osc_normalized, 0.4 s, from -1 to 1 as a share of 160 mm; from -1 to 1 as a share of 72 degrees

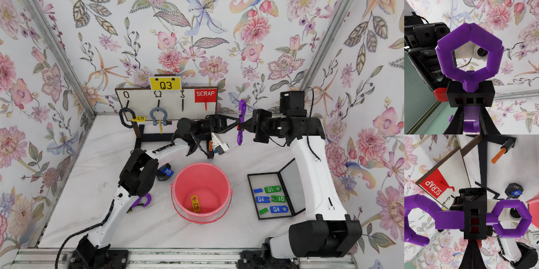R 353 -197 351, 54 64 -55, -78 12 -62, 0. L 396 -186 327, -15 -90 40, 54 -42 -73, 20. Camera -130 -55 880, 64 0 -77, 0 -100 1

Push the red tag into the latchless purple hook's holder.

[0.005, -0.023, -0.004, -0.003, -0.002, -0.011, 1.00, 0.009, 0.009, -0.006, 0.001, 0.000, 0.005, 1.00]
